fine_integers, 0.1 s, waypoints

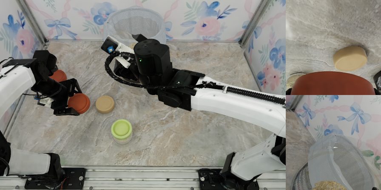R 313 49 328, 87 45 -19, 45 -60 67, 84. L 251 251 110, 13 -38 -92, 99 3 13, 87. Camera -121 -1 714, 56 0 -83, 1 -100 0
31343,4879,32846,18821,13142,18793,8397,25133,25110,11037,19476,19543,-2596,8657

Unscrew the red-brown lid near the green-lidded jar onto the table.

36350,-1920,38000,19365,9866,16042,6782,25178,24995,3013,20016,20614,-2221,7006
